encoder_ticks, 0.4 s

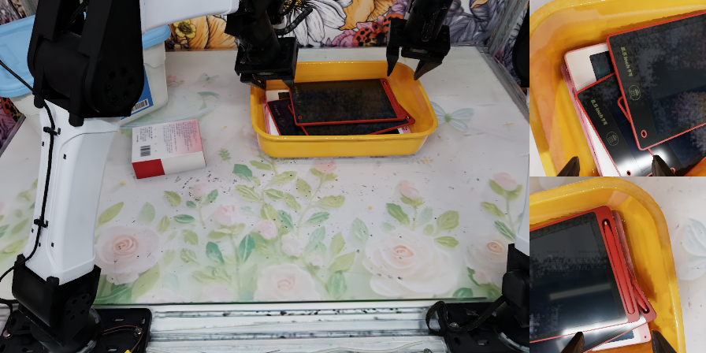R joints 8 123 114 -70 1 22, 451 -233 123, 19 2 -98, -22 -97 -6, 49. L joints -33 124 109 -50 3 -22, 431 13 113, 33 -27 -91, -24 -95 19, 52. Camera -196 42 547, 67 0 -75, -1 -100 -1
2144,3447,3346,1249,2055,2294,49,1677,3462,3293,1477,2078,1795,52

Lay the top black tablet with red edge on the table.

2141,3481,3385,1270,2021,2191,50,1662,3497,3345,1508,2021,1659,50
